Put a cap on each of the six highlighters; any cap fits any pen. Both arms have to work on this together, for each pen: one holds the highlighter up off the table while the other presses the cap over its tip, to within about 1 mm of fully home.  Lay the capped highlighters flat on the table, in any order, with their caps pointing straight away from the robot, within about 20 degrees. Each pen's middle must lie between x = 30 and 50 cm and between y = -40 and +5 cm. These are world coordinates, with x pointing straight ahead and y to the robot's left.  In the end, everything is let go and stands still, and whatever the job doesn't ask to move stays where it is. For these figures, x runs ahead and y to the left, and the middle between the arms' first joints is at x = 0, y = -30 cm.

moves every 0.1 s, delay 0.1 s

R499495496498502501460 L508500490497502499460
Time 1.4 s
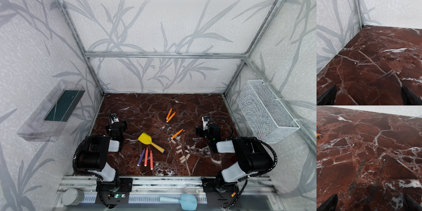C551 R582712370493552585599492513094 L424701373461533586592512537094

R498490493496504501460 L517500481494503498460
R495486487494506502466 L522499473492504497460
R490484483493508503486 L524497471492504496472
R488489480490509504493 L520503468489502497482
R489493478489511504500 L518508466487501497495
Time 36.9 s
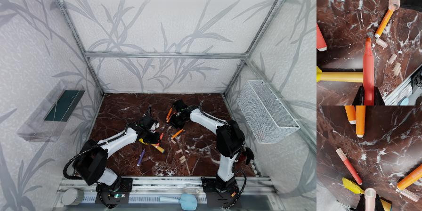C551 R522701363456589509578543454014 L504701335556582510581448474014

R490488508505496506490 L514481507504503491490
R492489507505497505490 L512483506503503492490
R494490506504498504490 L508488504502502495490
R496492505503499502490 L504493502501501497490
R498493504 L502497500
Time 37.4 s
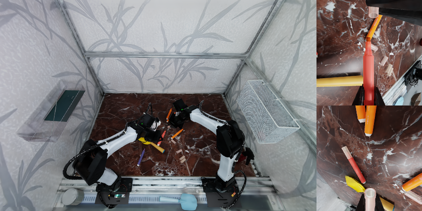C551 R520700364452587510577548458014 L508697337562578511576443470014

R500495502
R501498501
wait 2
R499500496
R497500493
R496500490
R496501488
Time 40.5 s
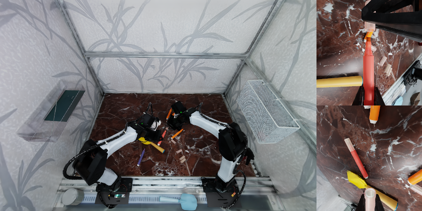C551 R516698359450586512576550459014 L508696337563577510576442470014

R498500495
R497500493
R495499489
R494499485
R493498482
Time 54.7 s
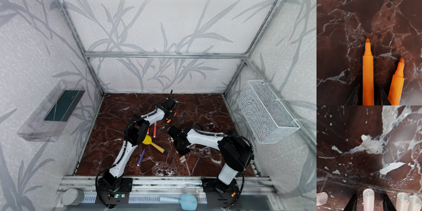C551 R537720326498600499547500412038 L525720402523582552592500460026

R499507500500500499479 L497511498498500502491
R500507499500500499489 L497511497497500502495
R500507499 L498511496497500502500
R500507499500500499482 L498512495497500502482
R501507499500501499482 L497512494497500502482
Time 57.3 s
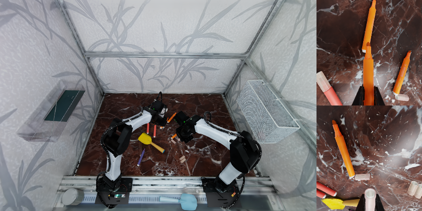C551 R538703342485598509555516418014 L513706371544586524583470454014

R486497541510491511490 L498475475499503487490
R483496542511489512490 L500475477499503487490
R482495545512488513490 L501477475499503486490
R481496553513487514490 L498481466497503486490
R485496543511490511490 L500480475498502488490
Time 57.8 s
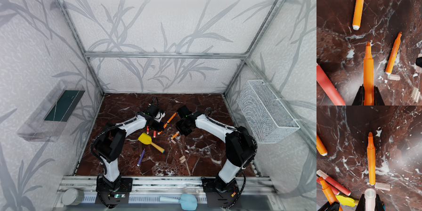C551 R536704356473595514560528425014 L510706359553583516578458454014

R484495542511490511490 L504478488501501490490
R483493540511489512490 L505478498503501492490
R483493543512489512490 L503481499503500494490
R486494541511491511490 L502482498503500495490
R487494533510492510490 L502482498503500495490
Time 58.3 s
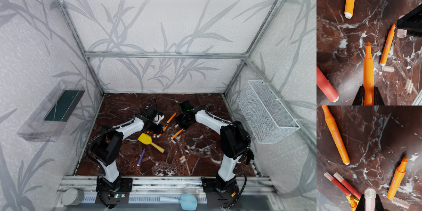C551 R535705370462591519563540433014 L510705354558580513575453454014

R482492527510492510490 L502484498502500496490
R480491522510492509490 L502490499501500497490
R479491520510493509490 L501497500
R480491520510494508490 L500501500
R481492519509494508490
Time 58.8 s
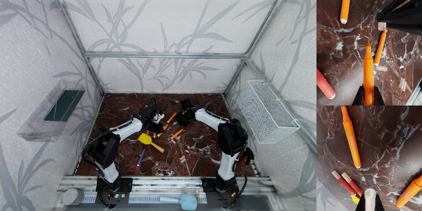C551 R532705374456587521564547439014 L510700354561578514573451453014

R481492519509494508490
R481492519509494508490
R483492517508495507490
R486491515507496506490
R488491514507497505490
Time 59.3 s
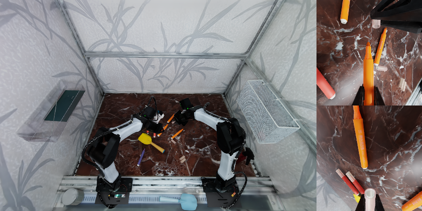C551 R529705376451585522564551442014 L510700354562578514573451453014

R488492513507497505490
R489492512506497505490
R490492512506497505490
R491493511505498504490
R493496508504498503490
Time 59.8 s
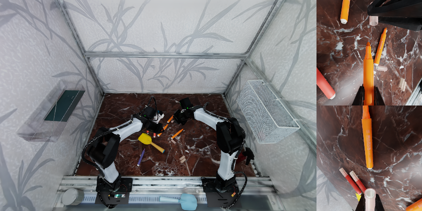C551 R528703378449583523563555445014 L510700354562578514573451453014

R496498504503499501490
R499499502
hold
hold
hold
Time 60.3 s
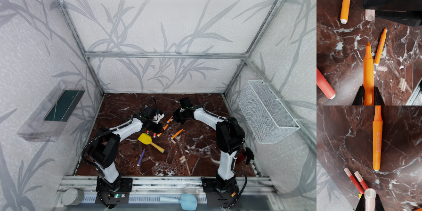C551 R526702380447581526563558448014 L510700354562578514573451453014

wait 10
R498501494
R495501491
R493502488
R492502486
R493500487
R494496490
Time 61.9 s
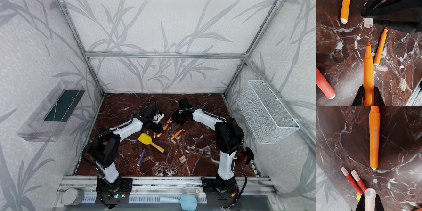C551 R525705377448582524564556448014 L510701354561578514573451453014

R494492492
R494490491501501502490
R495490493501501502490
R497491494501501502490
R499492495
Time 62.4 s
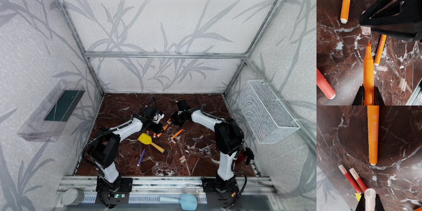C551 R523705375448582524564556447014 L510701354561578514573451453014

R499492495
R499492496
R499492496
R499493497
R499496498
hold
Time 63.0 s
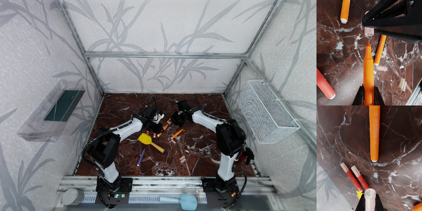C551 R523703374447581525563557447014 L510701354561578514573451453014

hold
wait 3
R499501499
R498501499
R498501498
R498501498
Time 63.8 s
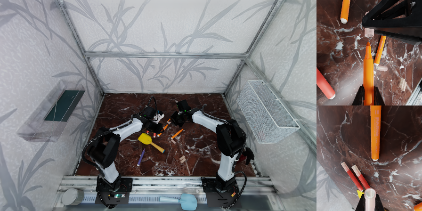C551 R522703374447581525563557447014 L510701354561578514573451453014

R499501498
R499500498
R498499498
R498498498
R497498496
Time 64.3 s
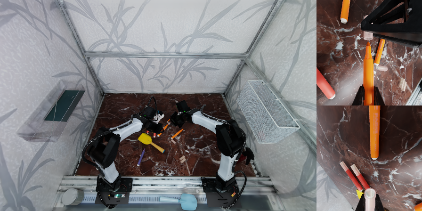C551 R521703373447581525563557447014 L510701354561578514573451453014

R496497494
R494497490
R493497488
R491497486
R490497484
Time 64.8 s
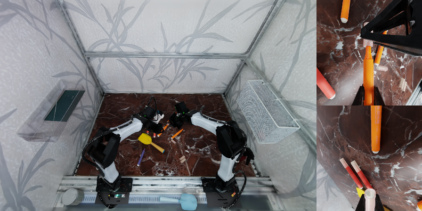C551 R519703370447581525563557447014 L510701354561578514573451453014

R486497477497497502490 L503492510505499498490
R481496470493492505490 L506485518510498496490
R478496466492490506490 L507482523512498496490
R474495461490487508490 L509478528514497495490
R471495456489485509490 L510475532516496494490
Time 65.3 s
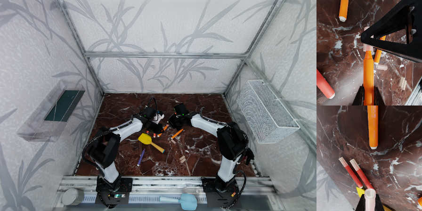C551 R519703369448581527561557446014 L510701354562578513572450452014

R468495453487484509490 L512472536518496493490
R466494450486483510490 L513470538519496492490
R470496452487484508490 L513469538519495492490
R471496451486483509490 L514467540520496491490
R469496449485482510490 L515465542521496491490
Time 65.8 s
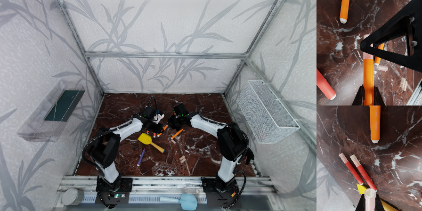C551 R517702367446580525561558446014 L510701354561578514573451452014

R468496446485481510490 L516463544522496490490
R466495444484481511490 L517461546523495490490
R466495443484481511490 L517461546523495490490
R466495444484481511490 L517461546523496490490
R466495444484481511490 L517461546523496490490
R466495443484481511490 L517461546523496490490
R466495444484481511490 L517461546523496490490
R467495444484481511490 L517461546523496490490
R467495444484481511490 L517461546523496490490
R466495443484481511490 L517461546523496490490
R467495443484481511490 L517461546523496490490
R475496456488485508490 L514470536518496492490
R482497469492490505490 L510478525512497494490
R490498482495494502490 L507487515507498496490
R498499495499498499490 L503496504501499499490
R500500499501500498490 L501500501499499500490
R499499498501499498525 L501499502
R499499498501499498525 L501499502
R499499498500499499520 L501499502
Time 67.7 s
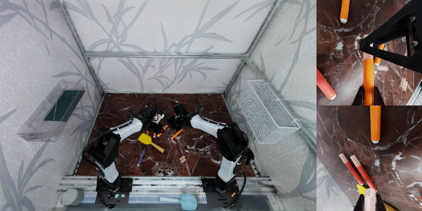C551 R517702367447581526562558447028 L510701354561578514573451452014

L501498502
R502499500 L501498502
R502499500 L501498502
R511490501 L493499500502497502490
R519482502 L485500498503495504490
R519481498502492496500 L474503502505491507490
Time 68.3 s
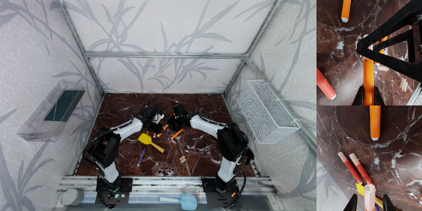C551 R517702366447581525563557447038 L510702354560578514574452454014

R517484496503485493500 L465502507507488509490
R510492489503478490500 L463500514509487510490
R506497484502474489500 L462500517510486510490
R506502481502472488500 L462502517510486511490
R506505479501472488500 L461503517510486511490
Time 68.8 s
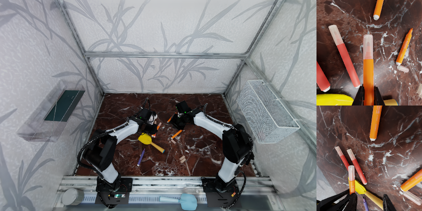C551 R523697363452586519578551464038 L496706357546585527586465464014

R505507479501472488500 L462502518510486511490
R505509479501472487500 L461501518511486511490
R504510479501472487500 L461500518511486512490
R504512479501472486500 L461500518511485512490
R506514480501472485500 L461500519511485512490
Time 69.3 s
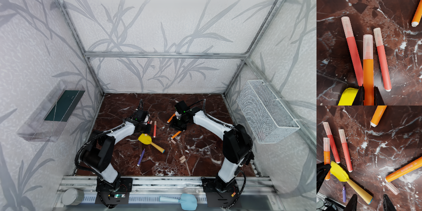C551 R525697356459591509590542491038 L483710362530587538595479475014

R506516480501472484500 L461501518511485512490
R507516481501473484500 L463503517511486511490
R507516481500473484500 L467506516510487511490
R508516482500473485500 L473508513509489509490
R508516483500473485500 L479511511507490509490
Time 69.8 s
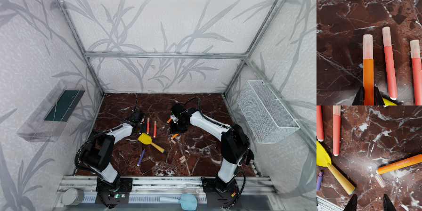C551 R526700348474597502593525526038 L470713368510585551599494490014

R508518484501473484500 L484514507505492507490
R508519484501473484500 L488513505504494505490
R507522487501474484500 L492511503504496503490
R508524489500474484500 L494509503503497502490
R508527493499477484500 L495508503503498502490
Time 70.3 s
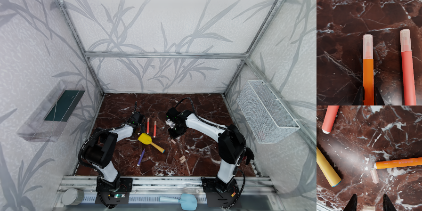C551 R527703343487599501584510553038 L467718370504584553600498495014

R508529495499479485500 L496507502502498502490
R507522496498486489500 L495506501502498502490
R506515497498491492500 L495505500502498502490
R505511497498496495500 L495505499501498502490
R504510497497497495500 L495505499501498502490
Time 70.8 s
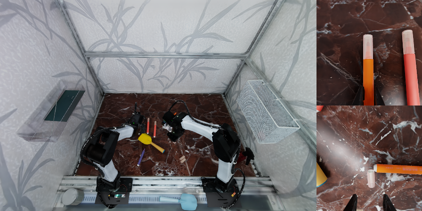C551 R528709342497600502573501569038 L467719371504584555600498496014

R504510496496498496500 L495505498501498502529
R503510496496499496500 L495505497500498503529
R503509496496499496500 L494505497500498503522
R502505497497500497500 L495504498500498503500
L495500497
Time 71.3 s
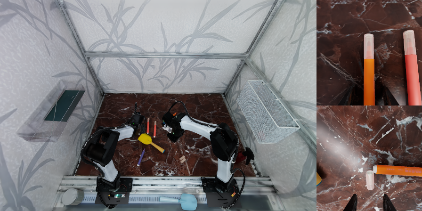C551 R529712341501600499571500570038 L467720371503583555600499496041

R499498500 L496496496
R499498500 L497487494
L498479492
L498470491
L499462493
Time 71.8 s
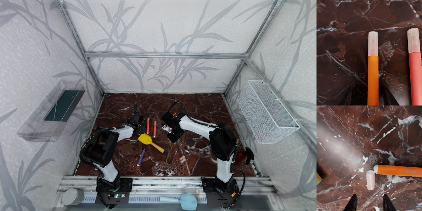C551 R529711341501600499571500570038 L465719369501584554600500498041

L501462486500502500500
L502466477499504500500
L504476463498506501500
L505486454496507501500
L504497449494508502500
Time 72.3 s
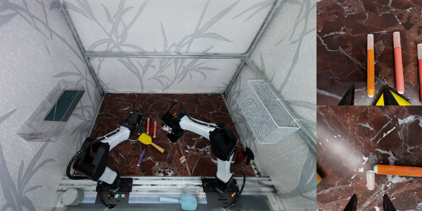C551 R529711341501600499571500570038 L466707363503583556600500495041

L502501449494507502500
L502500449495507501500
L502499451495506501500
L502499451495506501500
L501500450495505501500
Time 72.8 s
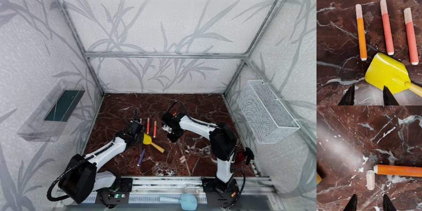C551 R529711341501600499571500570038 L469706345508585552599500484041

L499502450495505502500
L498502450494505503500
L497502450494504503500
L495503452494503503500
L493505452494503504500
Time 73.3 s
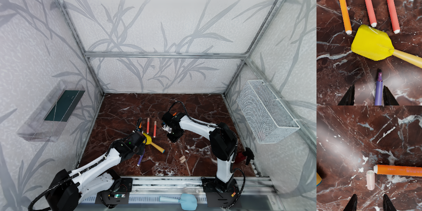C551 R529711341501600499571500570038 L473704328515586548596498474041

L491505456495502504500
L491506461495501505500
L488505475496498504500
L488509482497498505500
L490512485498498504500
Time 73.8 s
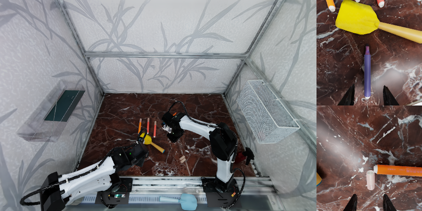C551 R529711341501600499571500570038 L474705314518588544594497467041

L492513485498500504500
L494511487498500503500
L493507491
L494507495
L494508499500500503500
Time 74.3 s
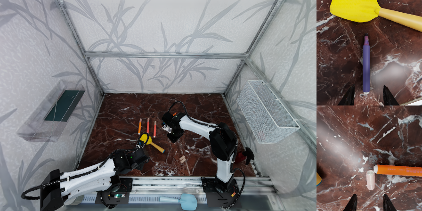C551 R529711341501600499571500570038 L474709310516590541594498467041

L494509502
L496509503
L497507503
L497505501
L498502500
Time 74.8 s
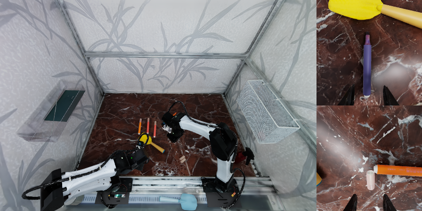C551 R529711341501600499571500570038 L474711310516590541595498468041

L497501500
L496501499
L496501499
L496502499
L496502499
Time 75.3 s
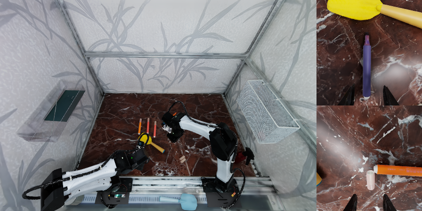C551 R529711341501600499571500570038 L474712310516590541594499467041

L496502499
L497501500
L497501499
L498501500
hold
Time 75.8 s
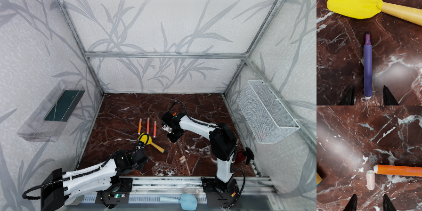C551 R529711341501600499571500570038 L473712310515590541594500466041

hold
hold
R501508500500499500500 L500507502
R501517500501498500500 L499513504
R502522500500497500500 L501516506
R502525499500497500500 L506514508501501497500
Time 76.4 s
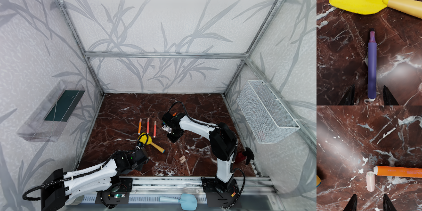C551 R529713341501600499571500570038 L470716310511591540595503468041

R500523501 L511509508502502495500
R500523501 L513507508502502494500
R501522500 L514505506501502494500
R502522499 L513504506501502494500
R503521498498498498500 L512504504500502495500
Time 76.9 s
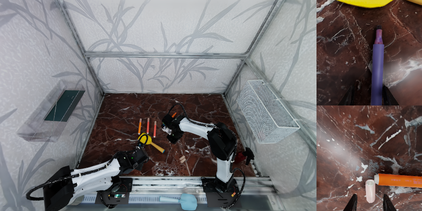C551 R529717341499600501571500571038 L471720312511590541595504468041

R503520498498498498500 L511506502500502496500
R503520498498498498500 L510507501499502496500
R504520497498499498500 L508508501499502496500
R504518497498499498500 L506508499498502497500
R504517497498499498500 L504508496497502498500
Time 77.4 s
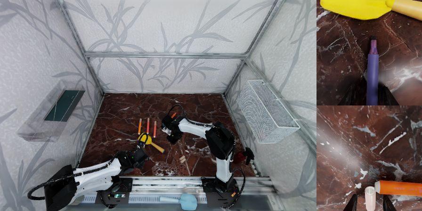C551 R529719342499600501570500571038 L473720315514588544595501467041

R504515497498499498479 L503509494496502499476
R504515497498499498479 L502509494496502499476
R505515496498499498489 L499509493496501500486
R505515496497499498500 L499509492495501500500
R505513496497499498483 L499509492495501500482
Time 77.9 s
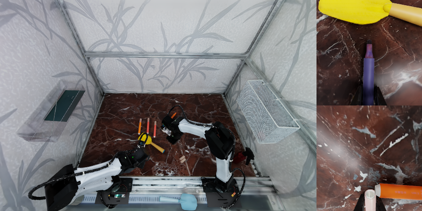C551 R528720342499600501570500571018 L474720316516588545594500467018

R505513496497499498483 L499510492495501500482
R505503496498499497487 L499501490495502500487
R505493496498499498487 L498493489495502500487
R506483496498499498487 L497485487495502501487
R505474497 L498477487495502501490
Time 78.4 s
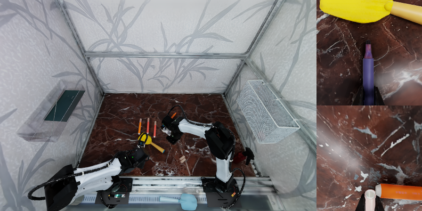C551 R529720341499600500570500571014 L472720314513589544594502467014

R503462499 L502466490496501499490
R500451502 L504459491497500497490
R491450510500505506490 L508463496497496492490
R485453516497510510490 L511469500497492488490
R477467522494514512490 L518481507496490485490
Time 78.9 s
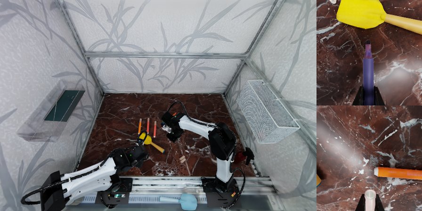C551 R528710342500600499570501571014 L472708313515589543595500468014

R473482526491517513490 L525486513497489483490
R477496520490515511490 L527489515498491483490
R475501518489515511490 L534488519499491480490
R471497520489516513490 L538486523500490478490
R470492523492515514490 L538484522502492478490
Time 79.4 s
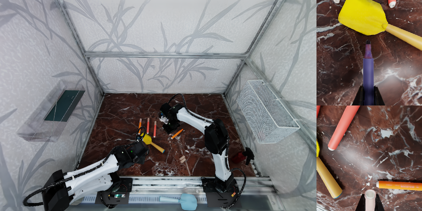C551 R517705353485599493581516556014 L476708317518589541598489482014

R469492525492516515490 L540483524502491477490
R469493525491517515490 L541483526503491476490
R471493523492515514490 L538484525502491478490
R469494524491515514490 L540482526503491477490
R469493525490516515490 L542481528503490475490
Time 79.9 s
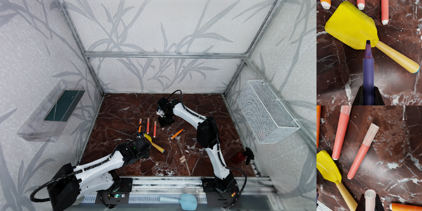C551 R507706363471595491586530542014 L483709323525586544597476493014

R472491523492514514490 L539480526503492477490
R474492517491513513490 L540479528503491476490
R476492512492512512490 L540478528504491477490
R475491511493511512490 L539479527504492477490
R483492504494509510490 L535478526504493479490
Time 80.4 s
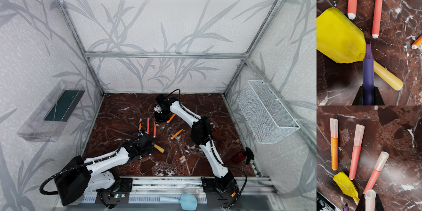C551 R498706371459590490587543525014 L490710330532582547592461505014

R487491501497506509490 L531477524504495481490
R492490499498504508490 L528478522504496483490
R494488498499503507490 L526478520503498484490
R493478500502502508490 L525479518503498486490
R493472501503502509490 L524479517503499486490
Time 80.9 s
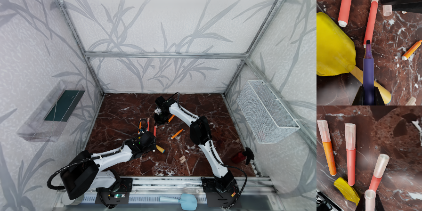C551 R496711370457589487588545516014 L494710336536578550587452512014

R493469501504501509490 L524480517504499487490
R492469501504501509490 L523481516503499487490
R492471502504501508490 L521480513503500488490
R492473502503500508490 L520479511504501489490
R492474502503500507490 L519479509504501490490
